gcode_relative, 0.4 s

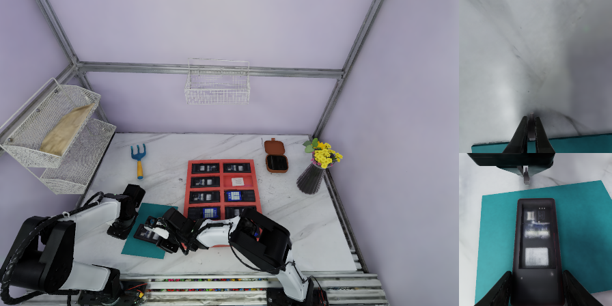R 186 183 22, 15 68 -72, 98 -22 -1, 55. L 206 346 22, 3 40 -92, 99 -17 -4, 9. Camera -98 -54 862, 65 0 -76, 3 -100 3

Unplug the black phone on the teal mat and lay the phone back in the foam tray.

T1 G91 G1 X1.4 Y8.5 Z14.8 A2.6 B-0.9 C0.1 S40.3
T2 G91 G1 X3.2 Y-4.1 Z7.3 A-5.4 B0.0 C-1.1 S0.0
